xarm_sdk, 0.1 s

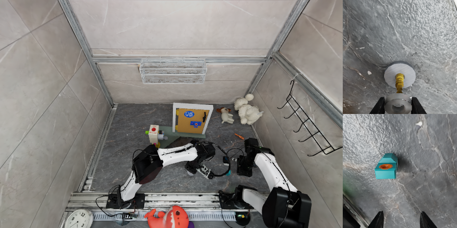R 147 -340 69, 0 -1 -100, 94 -33 1, 44. L 161 -66 66, 1 -1 -100, -79 61 -1, 29. Camera -120 63 901, 64 0 -77, 0 -100 0
right.set_servo_cartesian([146.7, -340.3, 69.4, 179.7, 0.3, 70.7])
right.set_gripper_position(403)
left.set_servo_cartesian([161.1, -66.4, 66.0, -179.4, -0.1, -127.6])
left.set_gripper_position(270)

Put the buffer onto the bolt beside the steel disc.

right.set_servo_cartesian([146.6, -340.2, 69.4, 179.7, 0.3, 70.7])
right.set_gripper_position(404)
left.set_servo_cartesian([160.3, -66.2, 63.8, -179.8, 0.1, -127.5])
left.set_gripper_position(0)
